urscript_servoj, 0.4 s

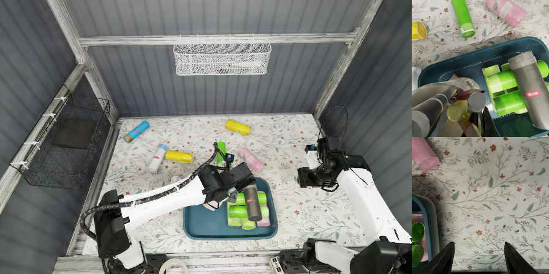R joints -6 68 59 -63 0 -5, 243 -325 167, 30 -1 -95, -1 -100 1, 62. L joints -67 95 84 -60 -22 -45, 210 -7 192, 46 -13 -88, -29 -96 -1, 5. Camera -123 50 893, 63 0 -78, -2 -100 -2
servoj([-0.1002, 1.1871, 1.0271, -1.1040, -0.0082, -0.0906]) # right
rq_move(93) # right
servoj([-1.1696, 1.6517, 1.4600, -1.0440, -0.3826, -0.7800]) # left
rq_move(242) # left

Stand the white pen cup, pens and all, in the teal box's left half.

servoj([-0.1518, 1.1834, 1.0186, -1.0593, -0.0354, -0.1404]) # right
servoj([-1.2967, 1.5434, 1.2859, -1.0605, -0.4417, -0.9380]) # left
rq_move(255) # left
